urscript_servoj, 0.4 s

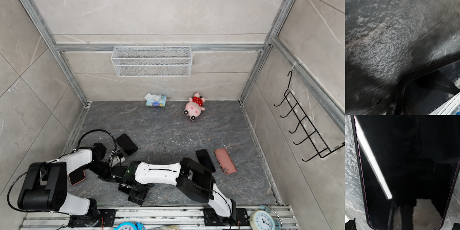R joints 75 122 93 -61 0 4, 108 82 30, 0 -1 -100, 94 -33 0, 86. L joints -1 86 37 -53 32 21, 163 214 22, -19 -53 -83, -26 -78 56, 12. Camera -117 -57 888, 64 -1 -77, -1 -100 0
servoj([1.3091, 2.1368, 1.6175, -1.0718, 0.0069, 0.0634]) # right
rq_move(15) # right
servoj([-0.0123, 1.4926, 0.6468, -0.9299, 0.5665, 0.3745]) # left
rq_move(221) # left

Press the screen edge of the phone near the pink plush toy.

servoj([1.3064, 2.1409, 1.5828, -1.0323, 0.0068, 0.0605]) # right
rq_move(12) # right
servoj([-0.0152, 1.4930, 0.6445, -0.9328, 0.5644, 0.3783]) # left
rq_move(224) # left
